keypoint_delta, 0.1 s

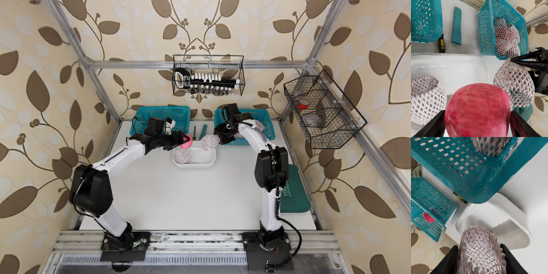R 59 735 584, -46 85 26, 44 47 -76, 48. L -117 696 535, 65 63 43, 73 -67 -12, 72. Camera 890, 0 78 63, 100 1 0

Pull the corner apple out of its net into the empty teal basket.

R487518504520523478522503497 L485491521479522513484494513
